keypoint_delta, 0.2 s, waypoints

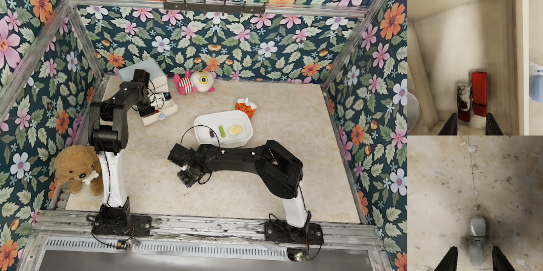R -34 916 388, -18 97 18, 73 1 68, 35. L -229 896 706, 3 93 36, 35 33 -87, 30. Camera 944, 2 84 54, 100 -2 0

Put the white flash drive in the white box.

R499513503502503493509502499 L500500500502502495499499503
